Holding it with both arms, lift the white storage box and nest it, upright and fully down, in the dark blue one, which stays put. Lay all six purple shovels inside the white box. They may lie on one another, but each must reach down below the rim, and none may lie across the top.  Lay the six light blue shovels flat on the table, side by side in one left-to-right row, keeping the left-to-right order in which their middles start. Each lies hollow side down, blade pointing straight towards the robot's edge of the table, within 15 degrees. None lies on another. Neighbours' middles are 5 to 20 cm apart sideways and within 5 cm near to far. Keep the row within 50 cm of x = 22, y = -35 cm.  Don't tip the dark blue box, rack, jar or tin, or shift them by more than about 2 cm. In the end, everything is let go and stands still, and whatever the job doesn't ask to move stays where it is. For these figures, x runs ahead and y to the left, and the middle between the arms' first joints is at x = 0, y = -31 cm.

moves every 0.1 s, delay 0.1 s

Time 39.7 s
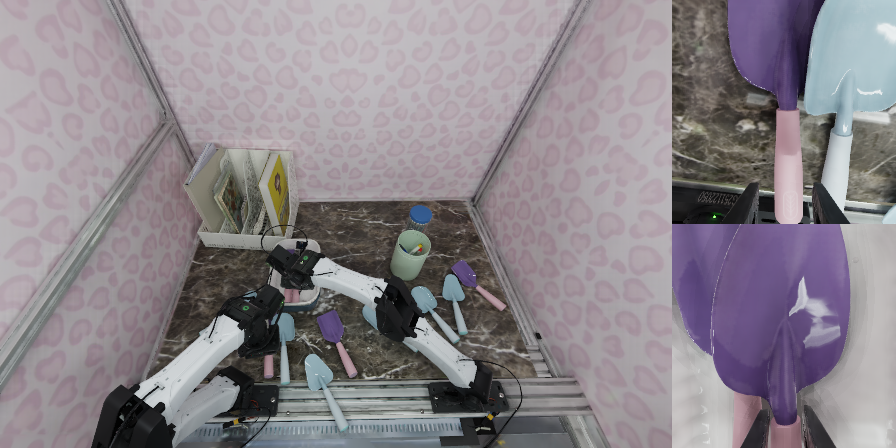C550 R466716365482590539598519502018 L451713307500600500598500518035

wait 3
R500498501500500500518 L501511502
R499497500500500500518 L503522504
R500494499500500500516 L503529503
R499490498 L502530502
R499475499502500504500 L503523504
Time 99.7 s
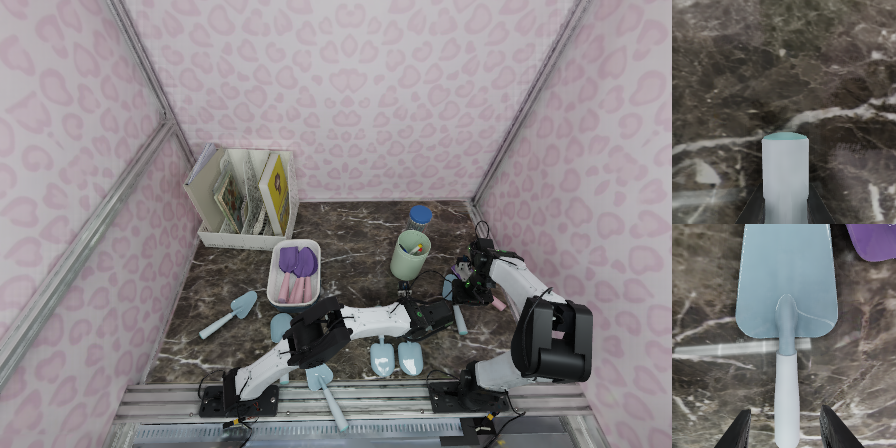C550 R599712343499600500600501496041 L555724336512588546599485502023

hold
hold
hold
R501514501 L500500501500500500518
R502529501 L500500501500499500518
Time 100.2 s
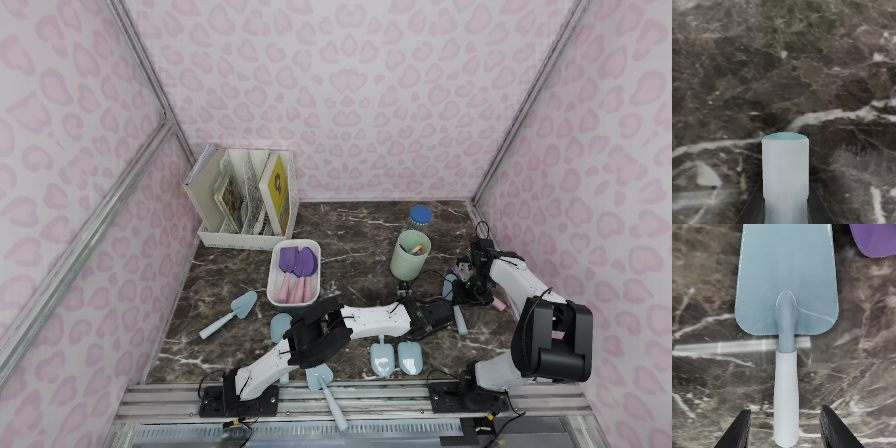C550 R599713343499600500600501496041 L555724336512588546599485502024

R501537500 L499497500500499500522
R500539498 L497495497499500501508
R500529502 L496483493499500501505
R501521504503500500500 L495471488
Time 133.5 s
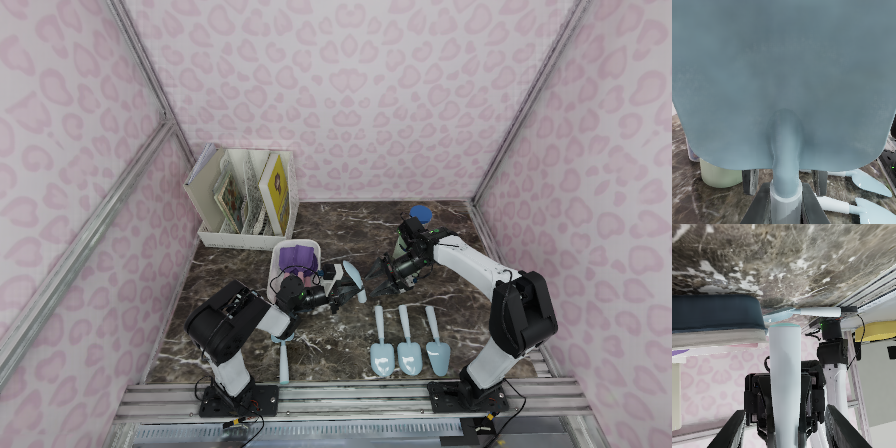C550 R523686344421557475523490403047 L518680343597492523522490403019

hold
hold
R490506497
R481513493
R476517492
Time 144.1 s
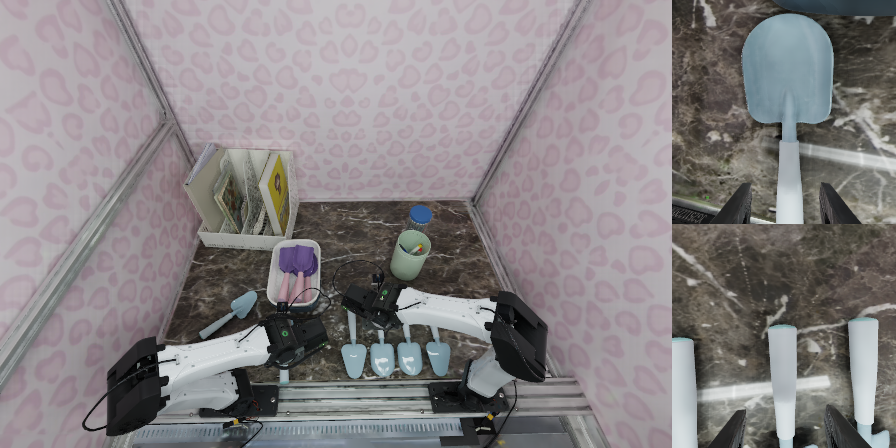C550 R533710331513594533599487498047 L463712309482594528598514516044

L500498504503499501500
L500497504504499501500
L500498504503499501500
L500498503503499500500
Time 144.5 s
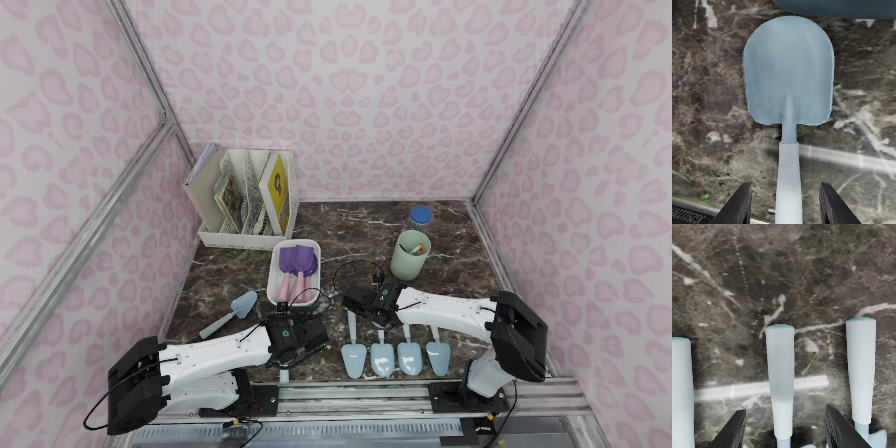C550 R534710331513594533599486498047 L462712309481594530598514516044

L500498503
L501498502
L501499501
hold
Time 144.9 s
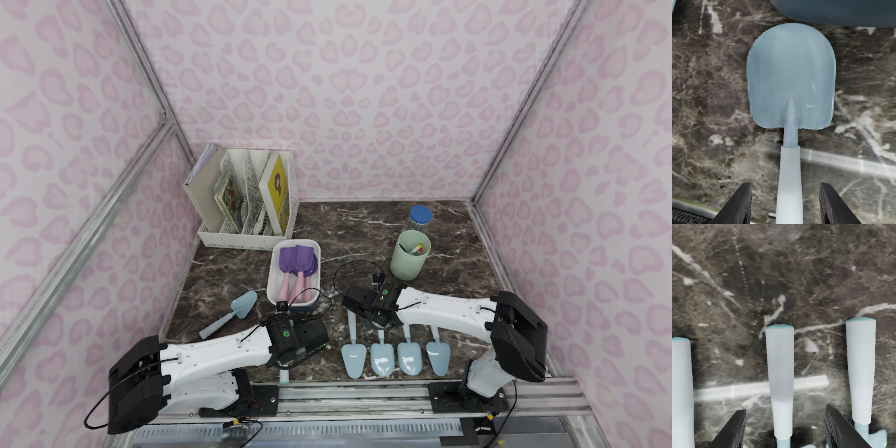C550 R534710331513594533599486498047 L462712310481593531597515517044

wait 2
L502512498
L503525497
L500531496
L499530498
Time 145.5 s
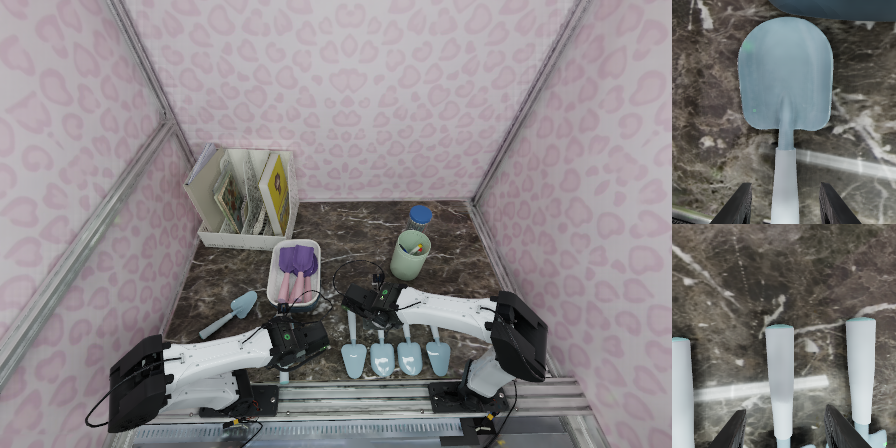C550 R534710331513594533599486498047 L462717309480593531597515517044

L501521501
L502516501
L501513501
L499512500
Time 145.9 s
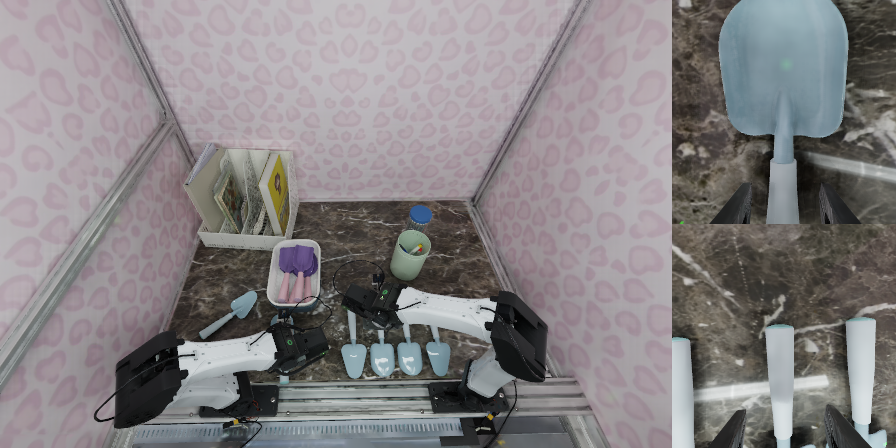C550 R534710331513594533599486498047 L463722309482593532598513517044

L497510499499500501488
L497509498499500501488
R495496505497501505500 L496507498499500502462
R492492510495503510500 L496506498499500502468
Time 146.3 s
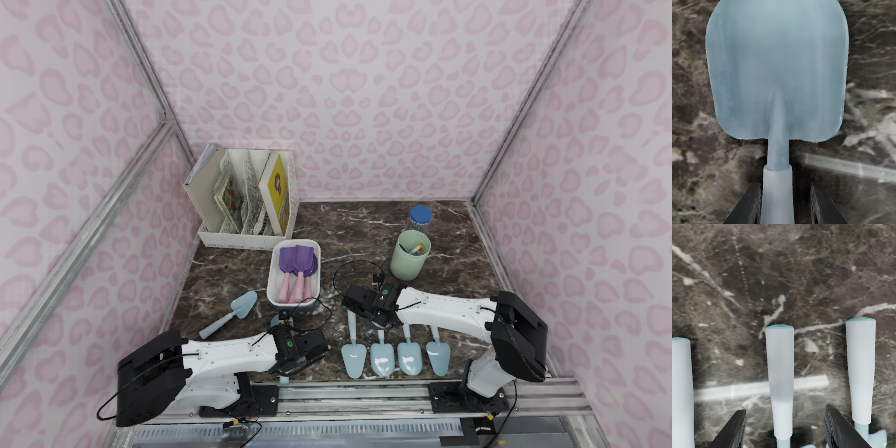C550 R534710331513594532599487498047 L463724309483593532598512517020

R487489514492504514500 L496504497499500502482
R481487514491503517500 L496503497498500502482
R478487512490502518500 L498501491498500502482
R478489511490501518500 L500498486
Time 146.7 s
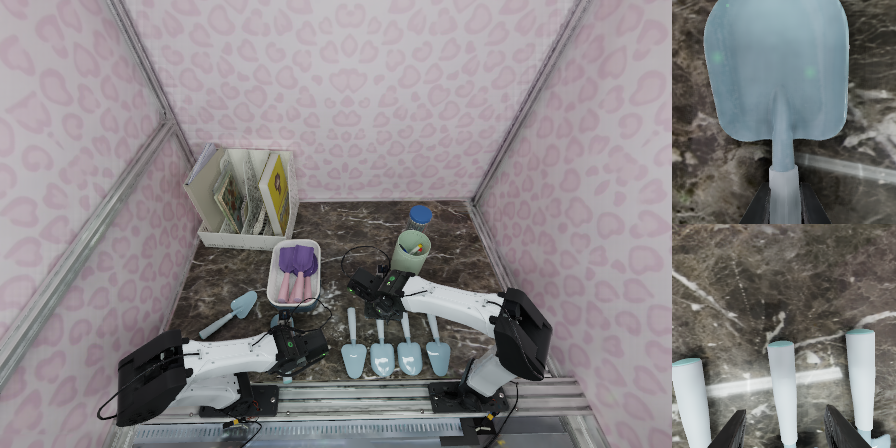C550 R533707337505597525600497491047 L463724309483593533598512517020

R477489511489501518500 L501492483
R476489511489500518500 L501487485498498502490
R476490511489500517500 L512483483499505498490
R477494510488500516500 L521482479500512494490
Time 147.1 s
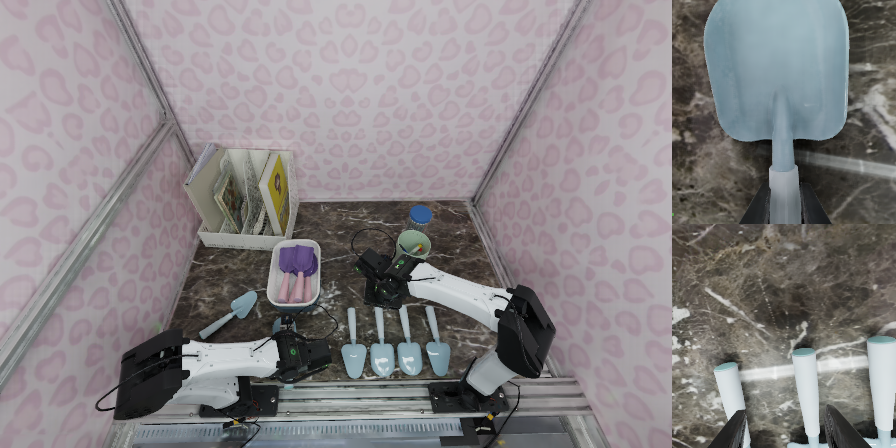C550 R530702342490598519598513486047 L466721305485593534598511513020

R478497509487500516500 L527484481501518492490
R479497509487500516500 L529486486503519492490
R479494508487500516500 L531489495505520493490
R478492508487500516500 L536490502508522491490
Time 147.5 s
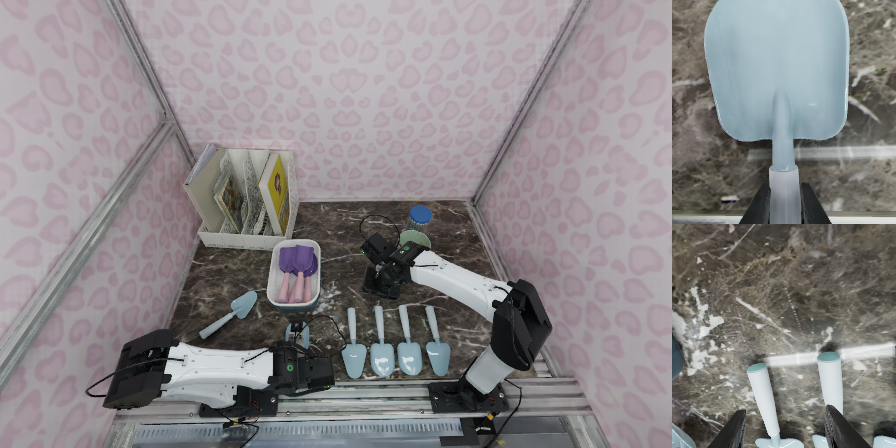C550 R526700347477597511595525480047 L475717299500593538600503493020

R478492507487500517500 L540488512512522490490
R479492505487500517500 L543487517514523489490
R480492504486501517500 L542486523517523489490
R479490504486501517500 L541486527519522490490
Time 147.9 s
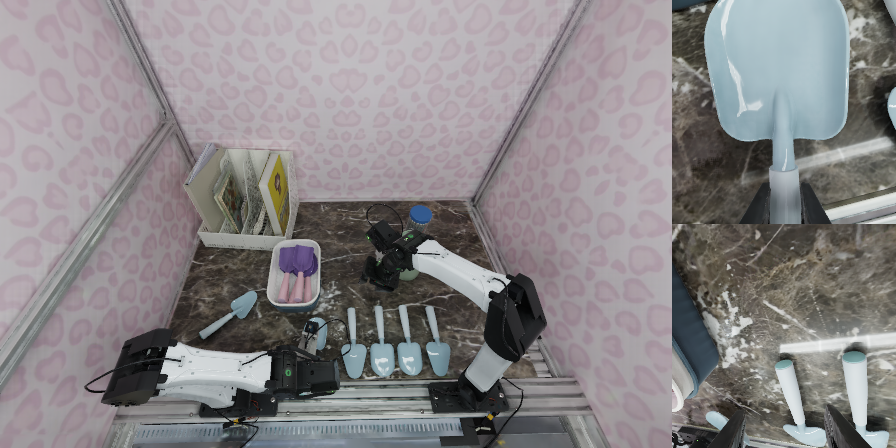C550 R523696351464593504590535474047 L485714302517587545596495472020

R479489504486501517500 L539482533521521490490
R480488503486501517500 L539478537522520490490
R483492499489500514500 L530481528517515492490
R483491499489501514500 L529477528518515491490
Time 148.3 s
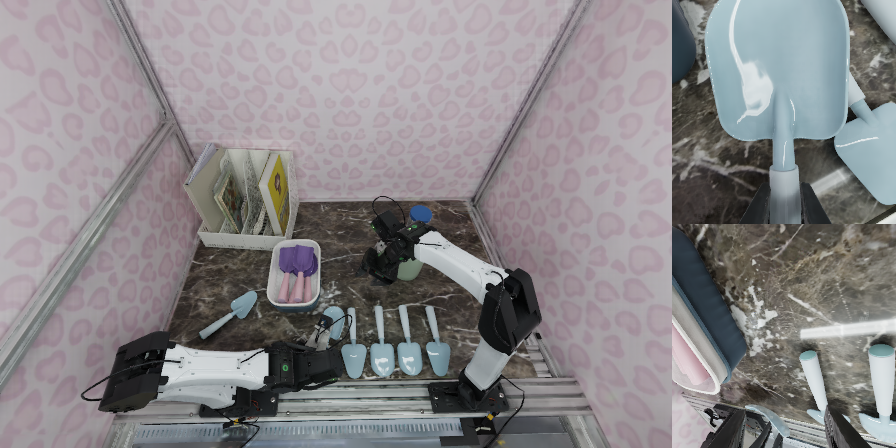C550 R520692354452588497584544468047 L494711311532577555589495455020

R482490499488501515500 L529473531520516491490
R484492500490501512500 L522477526516513492490
R484490502490502514500 L524472526518515491490
R483489501489502515500 L527468526519517490490
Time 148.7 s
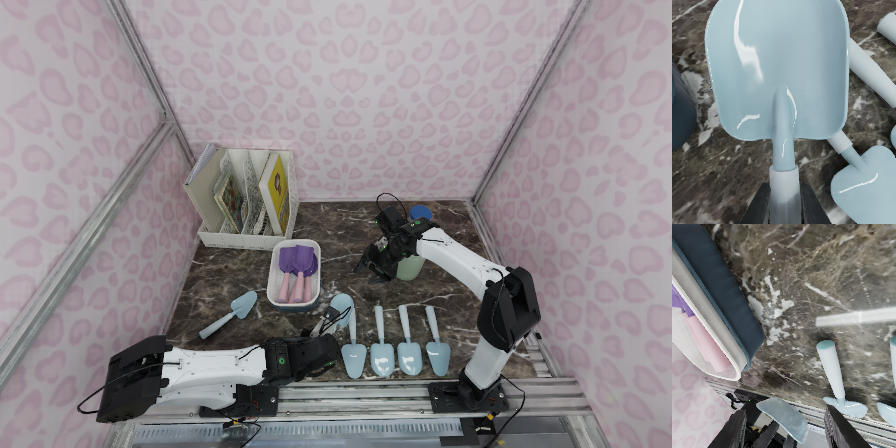C550 R519689354445583493578549462047 L498706319541567562584499445020

R482485502488503517500 L526464530522519489490
R481483504489503518500 L527459530524520488490
R480482504489503519500 L527455526526522487490
R480481504489503520500 L526451524527523487490
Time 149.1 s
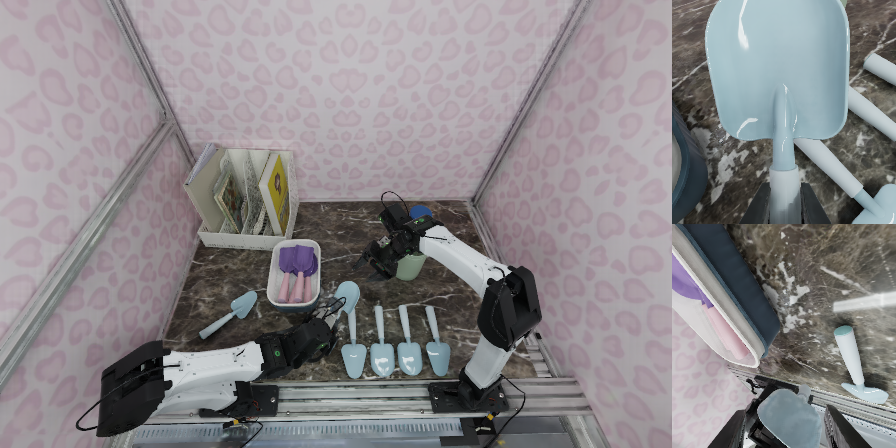C550 R517685354435575490570554454047 L501701329552553567577506436020

R480480504489503520500 L524449522529523487490
R480480503489502520500 L521448520530523487490
R481481501489502520500 L518449516530523488490
R482481500489502521500 L516449514531523489490
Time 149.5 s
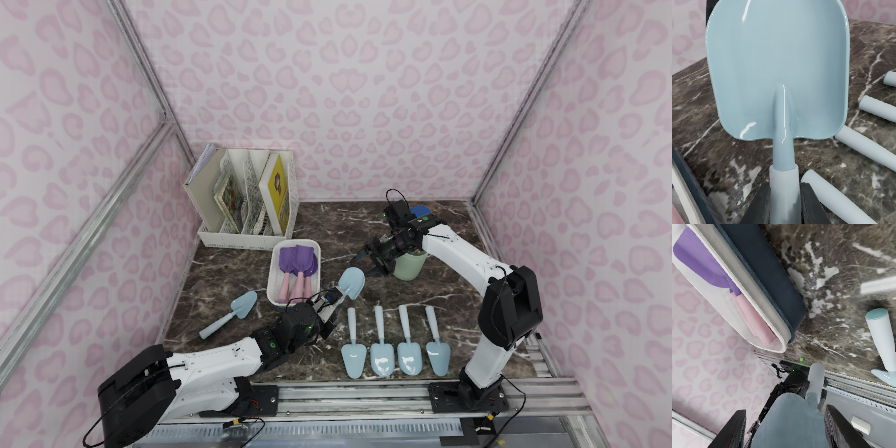C550 R514680356424564488559560446047 L503692338565535568568516428020

R483482499488502521500 L513448512532523489490
R484480499489502521500 L510448510533523489490
R484475499490501522500 L505448508534523489490
R484472498490500522500 L503446505535523489490
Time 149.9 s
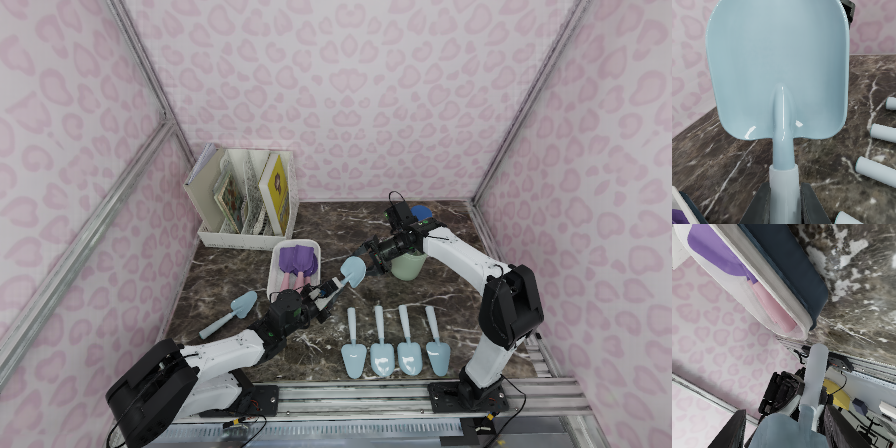C550 R511679356416552486548560436047 L503683346575516564559528424020

R484470498490499522500 L500445503536523489490
R484470497489498522500 L498443500536523490490
R487475497492497518500 L501450495530519491490
R488476496492496517500 L500448492530518492490
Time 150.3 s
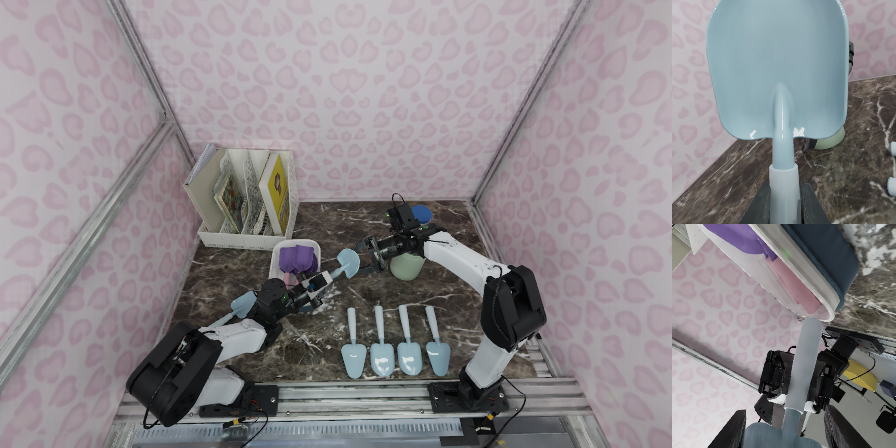C550 R507674357409538484537559428047 L500675351583498555551541424020

R488476495492496516500 L499453491529517494490
R489478494492495515500 L494458495527515495490
R491480493494495512500 L496467494522512496490
R489482493498494510500 L500475490517510498490
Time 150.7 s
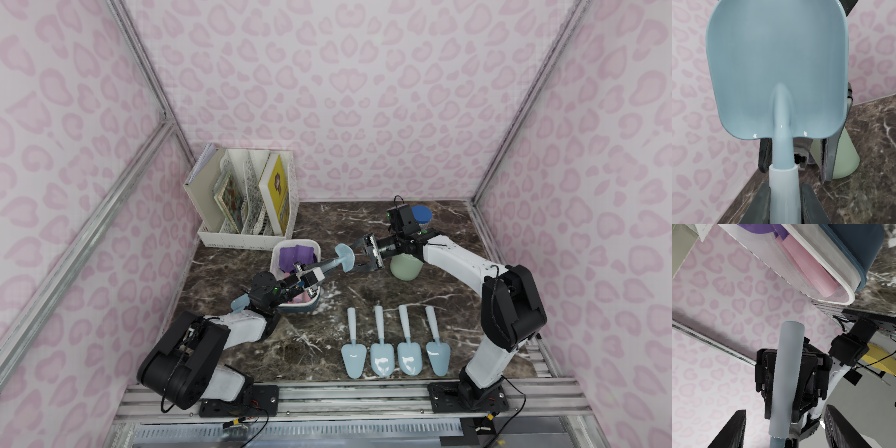C550 R505671358406528483531556423047 L498666352588485545546552428020

R488487492499495508500 L502482489513508498490
R487491491500495507500 L501485492511506499490
R486494489500494506500 L500487494509505499490
R486494490501494505500 L500488495508504499490
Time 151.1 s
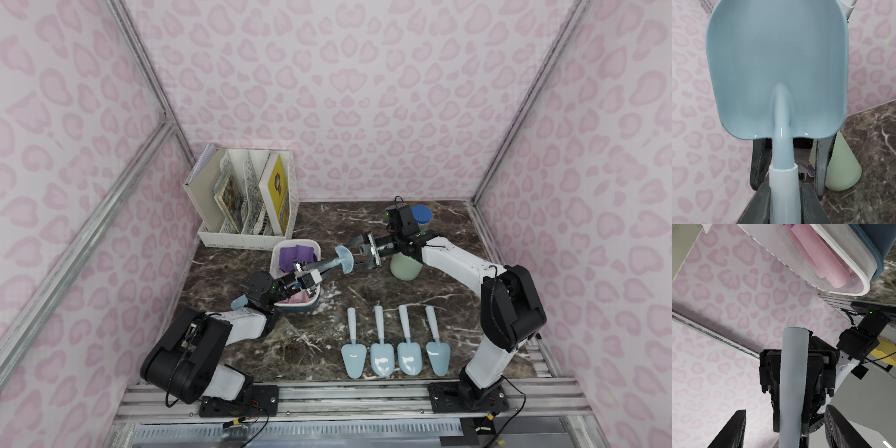C550 R503670357405525483529555422047 L499664350590482539542555428020

R486494492501495505500 L500491497507503499490
R487496493501496505500 L500495498504502500490
R490498494501496504500 L499498499
R493500495500496503500
